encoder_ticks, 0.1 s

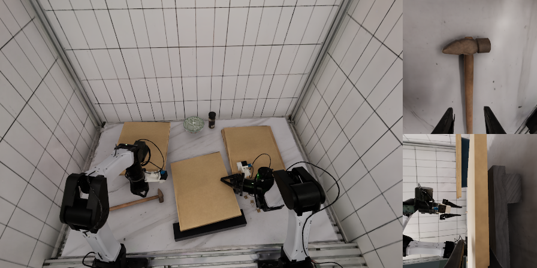R joints 11 118 32 69 -61 72, 332 -90 74, 28 95 -15, 0 -16 -99, 23. L joints -7 102 71 -67 4 65, 276 257 76, -15 -5 -99, -94 -29 15, 34. Camera -113 1 919, 65 1 -76, 2 -100 0
2175,3390,2409,2830,1355,2870,23,1964,3205,2854,1282,2088,2791,34

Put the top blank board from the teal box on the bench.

2188,3338,2423,2645,1400,2729,38,1964,3205,2854,1282,2088,2791,34
